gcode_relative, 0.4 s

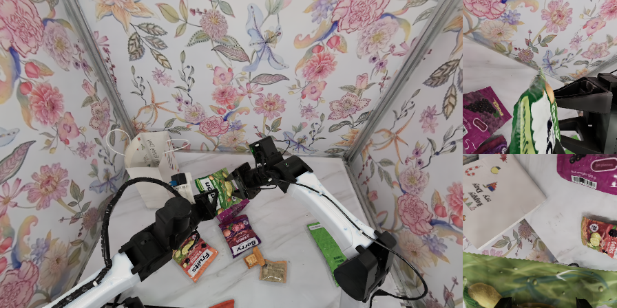R 351 48 265, 15 72 -67, -60 -47 -65, 44. L 303 98 292, 87 -41 -27, -14 -74 65, 26. Camera -44 23 834, 69 3 -72, 5 -100 0

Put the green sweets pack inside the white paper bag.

T1 G91 G1 X-1.7 Y-7.7 Z7.3 A0.2 B0.0 C0.0 S56.4
T2 G91 G1 X0.0 Y0.0 Z0.0 A-0.2 B0.0 C0.0 S23.4
